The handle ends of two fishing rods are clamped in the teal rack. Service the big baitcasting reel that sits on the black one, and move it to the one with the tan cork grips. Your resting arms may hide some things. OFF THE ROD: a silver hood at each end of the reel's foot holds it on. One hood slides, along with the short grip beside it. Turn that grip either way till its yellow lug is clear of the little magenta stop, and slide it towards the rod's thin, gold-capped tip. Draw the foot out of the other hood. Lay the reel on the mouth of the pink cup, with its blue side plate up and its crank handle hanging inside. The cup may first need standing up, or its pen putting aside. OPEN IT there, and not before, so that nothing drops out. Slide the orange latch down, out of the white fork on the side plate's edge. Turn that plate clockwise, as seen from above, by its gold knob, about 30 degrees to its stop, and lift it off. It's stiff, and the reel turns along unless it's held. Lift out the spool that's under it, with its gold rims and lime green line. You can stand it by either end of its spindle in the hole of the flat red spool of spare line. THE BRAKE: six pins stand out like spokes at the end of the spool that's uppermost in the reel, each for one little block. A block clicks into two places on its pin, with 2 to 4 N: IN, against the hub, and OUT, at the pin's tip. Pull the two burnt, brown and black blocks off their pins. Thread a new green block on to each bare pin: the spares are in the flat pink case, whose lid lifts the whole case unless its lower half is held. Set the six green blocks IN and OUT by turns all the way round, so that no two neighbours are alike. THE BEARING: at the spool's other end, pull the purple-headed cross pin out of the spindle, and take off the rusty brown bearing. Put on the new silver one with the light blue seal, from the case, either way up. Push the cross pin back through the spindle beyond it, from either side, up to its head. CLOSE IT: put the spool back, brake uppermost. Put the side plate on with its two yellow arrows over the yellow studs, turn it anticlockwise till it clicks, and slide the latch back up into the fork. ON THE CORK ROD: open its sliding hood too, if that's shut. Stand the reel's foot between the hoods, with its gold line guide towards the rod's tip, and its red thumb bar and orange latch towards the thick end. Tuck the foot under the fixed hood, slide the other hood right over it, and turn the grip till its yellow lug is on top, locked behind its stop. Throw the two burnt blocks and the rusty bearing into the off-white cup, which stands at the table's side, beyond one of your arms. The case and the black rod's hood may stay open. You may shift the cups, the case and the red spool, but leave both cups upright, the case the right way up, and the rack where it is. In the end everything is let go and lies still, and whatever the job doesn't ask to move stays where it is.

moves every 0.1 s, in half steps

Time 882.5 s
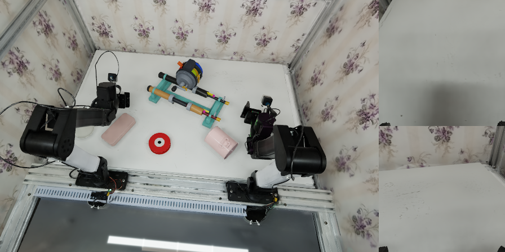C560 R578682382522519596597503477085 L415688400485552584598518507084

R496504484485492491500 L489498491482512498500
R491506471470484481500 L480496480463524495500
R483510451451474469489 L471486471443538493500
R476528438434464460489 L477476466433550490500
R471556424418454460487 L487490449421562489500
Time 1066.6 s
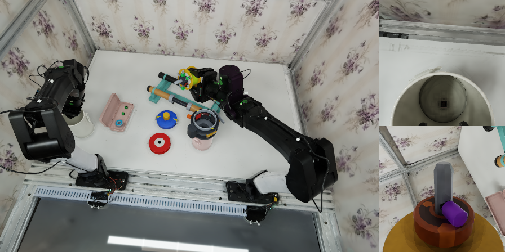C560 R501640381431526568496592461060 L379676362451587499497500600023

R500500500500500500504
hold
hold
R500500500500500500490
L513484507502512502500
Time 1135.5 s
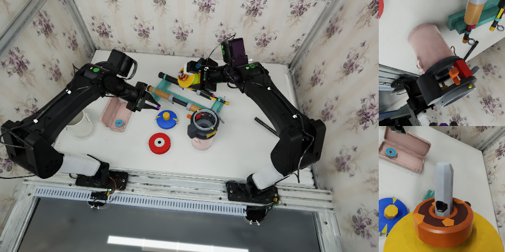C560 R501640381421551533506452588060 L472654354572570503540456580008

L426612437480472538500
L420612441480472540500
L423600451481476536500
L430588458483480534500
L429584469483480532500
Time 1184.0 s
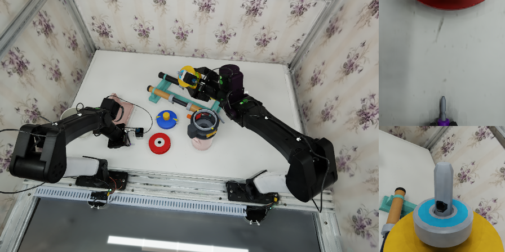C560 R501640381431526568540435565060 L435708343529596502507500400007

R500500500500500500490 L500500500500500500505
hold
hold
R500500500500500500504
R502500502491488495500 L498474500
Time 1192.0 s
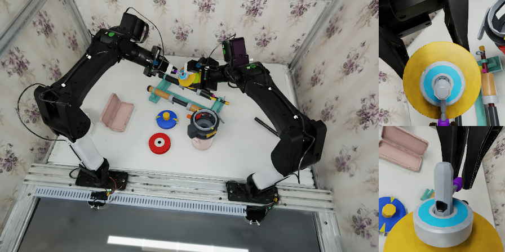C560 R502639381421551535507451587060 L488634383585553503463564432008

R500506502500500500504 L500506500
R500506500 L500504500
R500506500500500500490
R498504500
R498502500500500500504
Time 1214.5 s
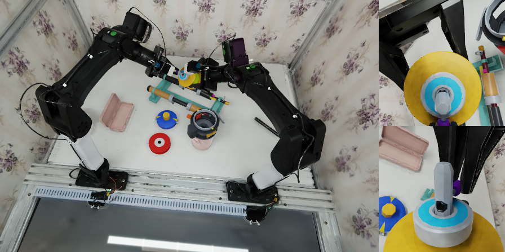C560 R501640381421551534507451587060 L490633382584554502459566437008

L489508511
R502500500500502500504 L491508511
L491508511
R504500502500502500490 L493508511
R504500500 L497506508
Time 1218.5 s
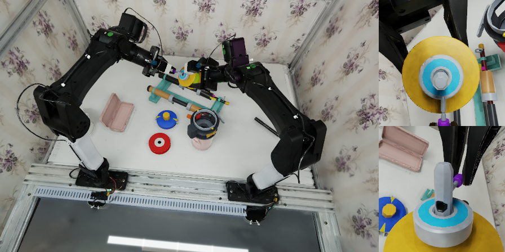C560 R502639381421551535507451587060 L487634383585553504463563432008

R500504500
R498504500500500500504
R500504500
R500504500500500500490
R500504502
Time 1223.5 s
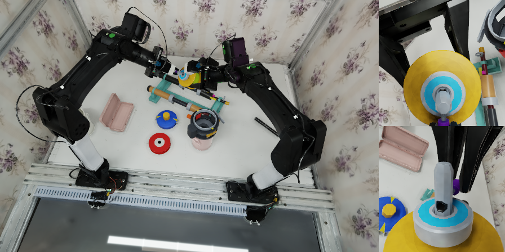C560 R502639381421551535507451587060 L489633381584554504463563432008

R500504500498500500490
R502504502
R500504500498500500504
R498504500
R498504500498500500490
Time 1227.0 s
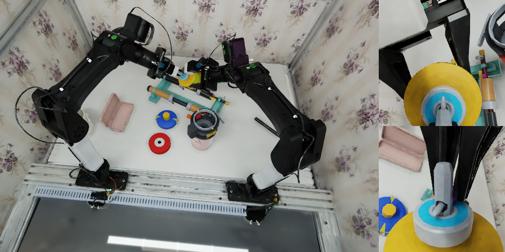C560 R502640381421551535507452587060 L492632379583555505463563432008

L503498494
R500500500500500500490 L498500500
L492500505
R500500500500500500504 L492500503498500498514
L494500503498500498513
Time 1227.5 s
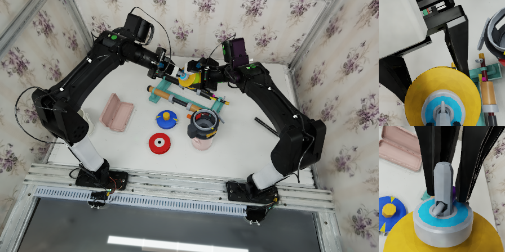C560 R502640381421551535508452587060 L493631378585553502462564433016

R500500500500500500490 L491504509498498502507
L484514524501490506500
L481522532501488510500
R498500498500498502504 L479524534501486512500
L483522532501488512500
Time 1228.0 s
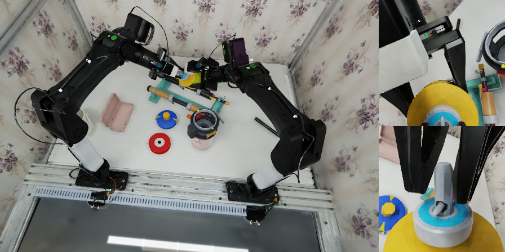C560 R502640382422551535508452587060 L494629376586550499462564433020

R498500496500498502490 L483522530501488512500
L470510523501490510500
L461496514501494506500
R498500496500498500504 L454492498503498492500
R500500496 L452492482506502479500
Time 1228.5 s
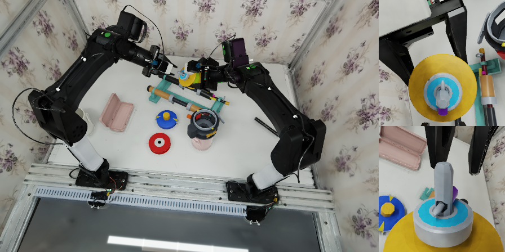C560 R502640382422551536508451587060 L486631380585553505465563431020

R500500496498498500490 L454504456514508452500
L460498444525512429500
R500500496480508518504 L466492441534514416507
R498500496461518534500 L475474450544516409507
R498498496439528552490 L480460462544516417505
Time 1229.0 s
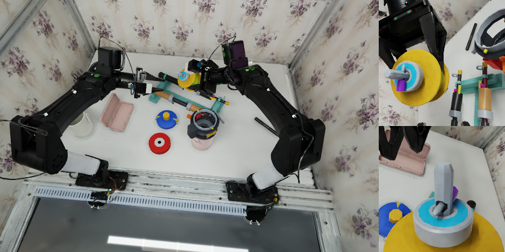C560 R501642381419549532515463592060 L478640372597523509488575435026

R500484500428536567490 L476468456541516424500
R498468502423542576504 L475470452534514440500
R494460503419542582500 L477468450530514453500
R490452505420544584490 L479470452525512463500
R491452507420544584490 L484472459520510476500
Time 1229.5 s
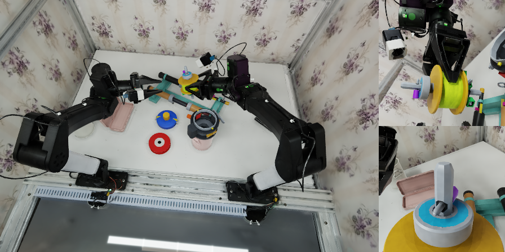C560 R501646379411531535543526587060 L475639369600498506505582443027

R495448509420546584490 L491470471517508484500
R497446512420548586504 L496468482513504491500
R497446514420550586500 L497484490505502493500
R500446518422552586500 L500496496
R504448522420554586490
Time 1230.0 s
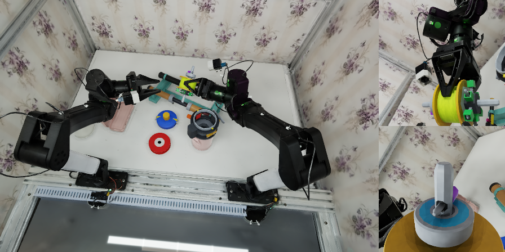C560 R500646378413514547536583542060 L475635366600492503508586450027

R510448523420556586490 L500504500
R514450523420558584504 L500504500
R516456523422558584500
R518462522431554575490 L502504520
R522470524440550564490 L504504540
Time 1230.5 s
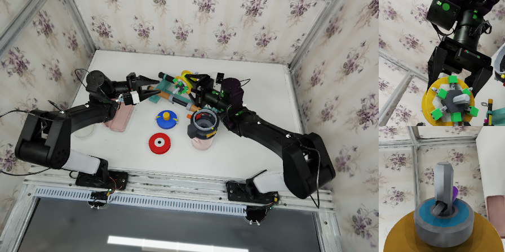C560 R498642378424508564500599487060 L475636367600492503508585447027

R524474524462538544504 L520500536
R524478520481528528500 L534486523
R520480516493520515500 L529476507508500499500
R515482513499516508490 L521482506508498499500
R511482509503512506490 L507486509506496499500
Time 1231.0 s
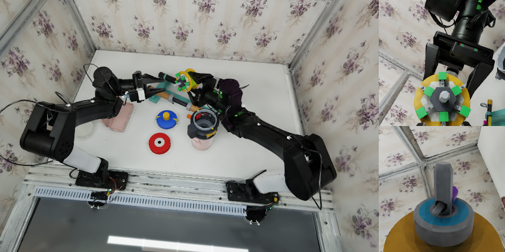C560 R500642380430508571484595473060 L479637370600492502507584446027

R511480509504512504504 L505486510506496499500
R509482505504510504500 L503486508506498499500
R504484504504506502500 L505484508506498499500
R502486504 L503486506
R500492502 L502492504
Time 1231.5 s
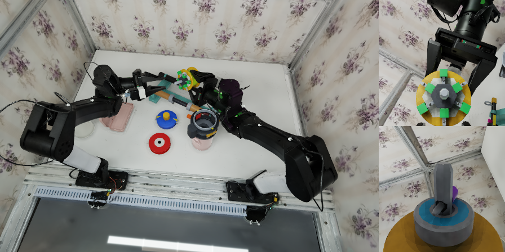C560 R501641381433507574482595474060 L479636371600492503508585447027

R498492502 L500496500
R498492502
R498492500 L500496498
R498494500 L500496498
R498496500 L500496498
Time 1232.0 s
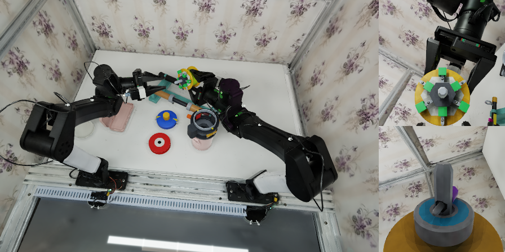C560 R501640381433507574482595475060 L479636371600492503508585448027

L500496498
L500496498
hold
hold
hold
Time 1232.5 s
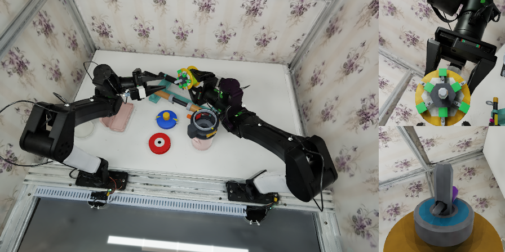C560 R501640381433507574482595475060 L479636371600492503508585448027

hold
L518500500
L534498503
L547498506502498500500
L547502512
L540510516498494500500
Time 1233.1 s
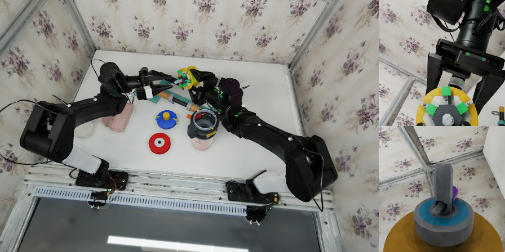C560 R501640381433507574482595476060 L486633370600491501508587451027

L536516519494494503500
L534518519494494503500
L534516517494494503500
L522516516496496502500
L511518515496496502500
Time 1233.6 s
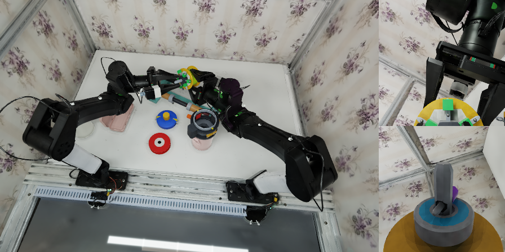C560 R501640381433507574482595476060 L492632370600491502509586451027

L505518514496496502500
L503518512
L503516510
L503518508
L503516508
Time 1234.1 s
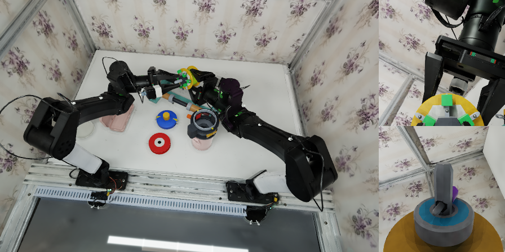C560 R501640381433506574482595476060 L492634372600491504509586450027

L502510504
L500506502
hold
hold
L500502498498500500473
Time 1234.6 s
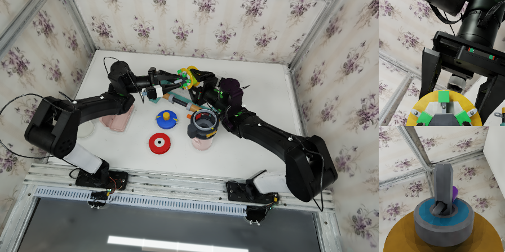C560 R501639381433506574482595476060 L492635372600492504509586449019

L500502498498500500473
L500502498498500500490
R500502500500500500490 L500500498500500500491
L500500498500500500491
R500502500500500500504 L500500498500500500491
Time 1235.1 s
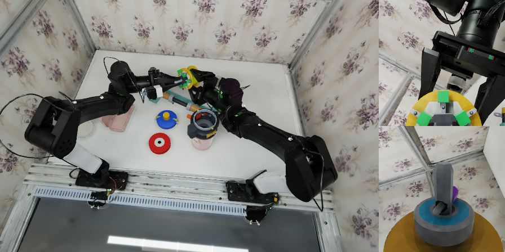C560 R501639381433506574482595476060 L492635372600492504509586449010

hold
hold
R500502500500500500490
hold
R500502500500500500504
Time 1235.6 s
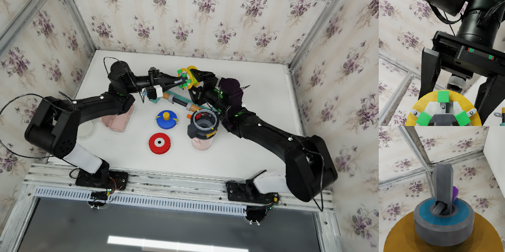C560 R501639381433506574482595476060 L492635372600492504509586449010

hold
R504502504
R507504505500502500490
R504504504500502500514
R504504502500500500506
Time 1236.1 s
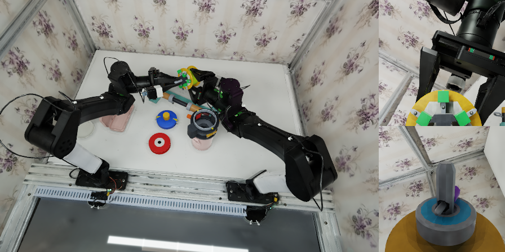C560 R501639381433505574482595476066 L492635372600492504509586449010

R504504502
R504510500
R504508500
R504506500
R504506500
R504506500498502500511
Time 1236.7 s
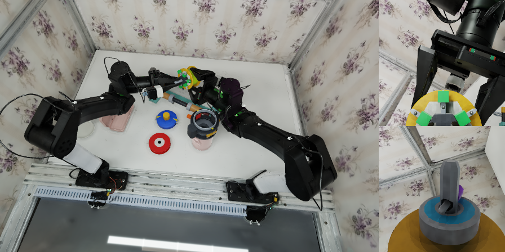C560 R501639381433505574481595477068 L492635372600492505509585449010

R504508500498502498511
R502510500498502498506
R502514498
R502512498 L500496500
R502510500 L500496500
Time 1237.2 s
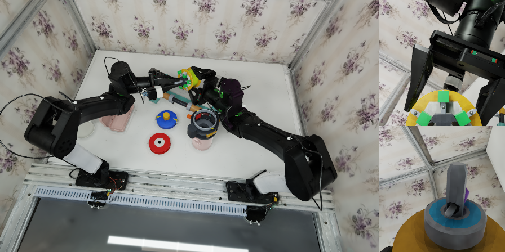C560 R501639381433504574481596477076 L492635372600493504508585448010

R500508500 L500496502
R500508500 L500496502
R520504478 L500496502
R540500456 L500496502
R558488432501498488500 L500496502
R563476422506496479500 L500496502
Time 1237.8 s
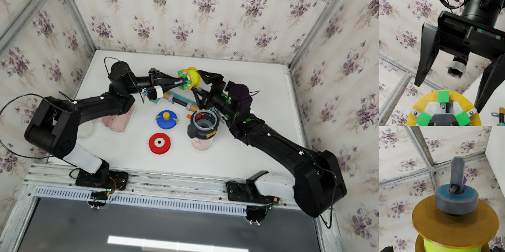C560 R509636374435504576482596480076 L492635372600493504508585448010

R541476424517492448500 L500496502
R519490428524486419500 L500496502
R506510439530484397500
R504518441537480386500
R508532439541476382500
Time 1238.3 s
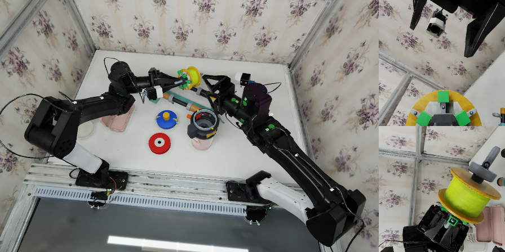C560 R514628361434516574527596503076 L492635372600492504508586449010

R517540442543474381500
R519540444545470381500 L519488510486498503491
R519538444549468383500 L540478518474496506491
R519536444551464385500 L567462528457494512491
R523534446551462387500 L584458538443492517491
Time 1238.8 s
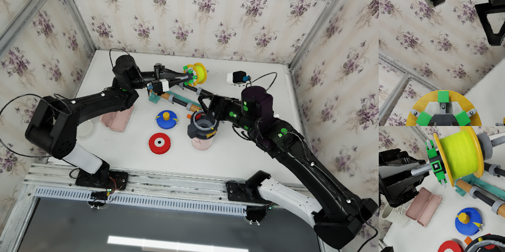C560 R516633350439538570576552539076 L499628373600493504507581443010

R525534449552460389500 L594472537426486529491
R525530451552456391500 L597494531413482538491
R525532451552454393500 L591514507404478551491
R528528453554454392500 L583528488401474560491
R528526455554452394500 L556542473411474561491
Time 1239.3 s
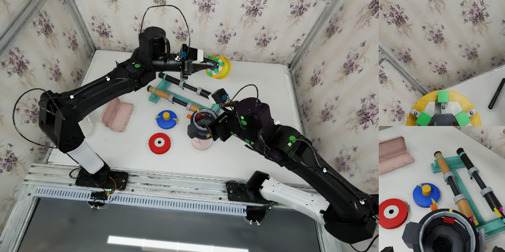C560 R519638339447551568571483569076 L520615373599514510501552414010

R530522457554452396500 L531554463421476560491
R530520461555452398500 L505564447428476563491
R532518461555452398500 L496558432434476565491
R533514463557452400500 L474550414440474570491
R535512465557452400500 L456548396445476572491
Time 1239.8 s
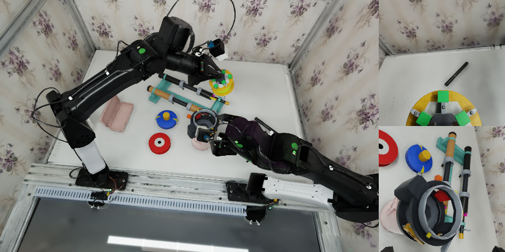C560 R521643329455557568515429569076 L525615361587548511502519402010

R534508475550460415500 L447556411454478565491
R535506483543470426500 L445570429461482558491
R528500495529484451500 L456584462472486545491
R520496502517494470500 L470584483481490532491
R515494507509502485500 L481564494488494519491
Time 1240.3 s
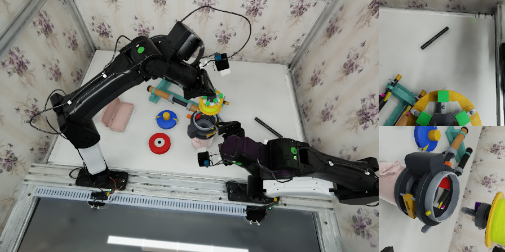C560 R525645325462557573477418552076 L519624350571570508508503400010

R508494503505502491500 L487538493491498511491
R504494502501502494500 L489502493
R502494500 L491490491
L493490491
L493490489
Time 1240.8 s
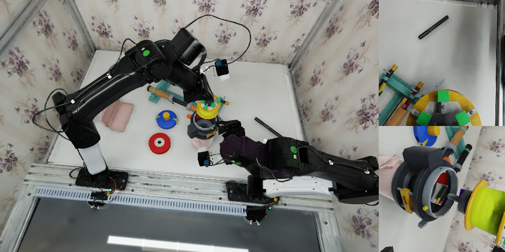C560 R526644326464557574474418551076 L518628350568573508509502400010

L493490491
L493492491
L495496492
L497500494
L498504496
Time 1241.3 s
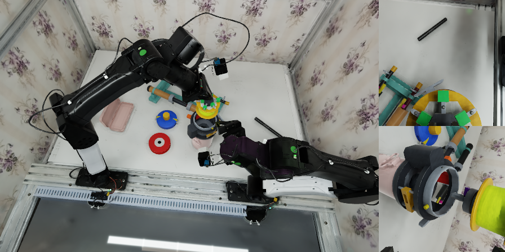C560 R526644326464557574474418551076 L517626349569572507509501400010

L500504498
hold
hold
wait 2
L500520504
L501538508
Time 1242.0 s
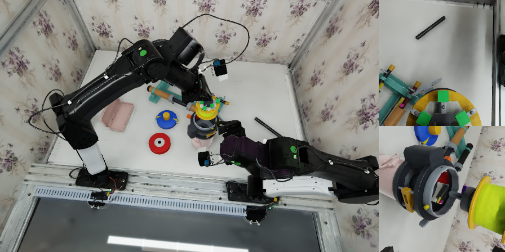C560 R526644326464557574475418551076 L517629348568573506508500400010

L501554510
L505550514502500496491
L511538515503500492491
L513526515505500489491
L515508515507500489491
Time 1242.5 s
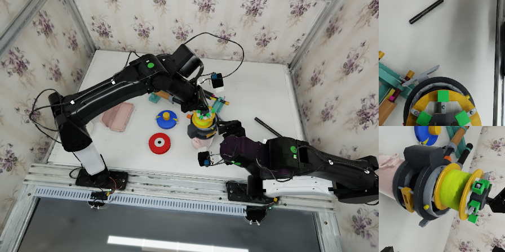C560 R526644326464557574475418551076 L516641349565576503509497400010

L513494513507500489491
L509490511505500491491
L507494507503500494491
L505494506504500496491
L503496506
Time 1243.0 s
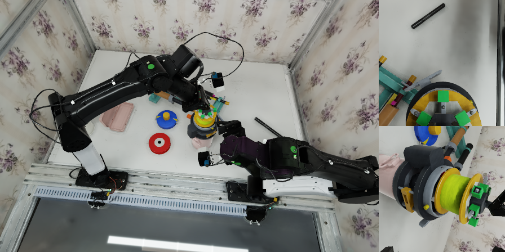C560 R526644326464557574475418551076 L517641350567574504509498400010

L503494506
L502496504
L502496502
L500498500
hold
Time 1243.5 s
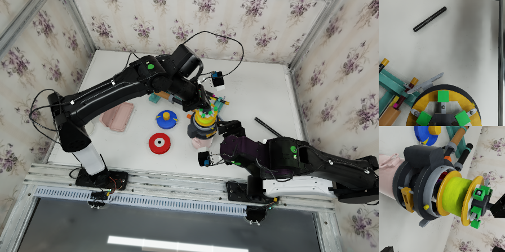C560 R526644326464557574475418551076 L517640350569573505509499400010

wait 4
L500508500
L500514498
L500516498
L502514500
L502514500
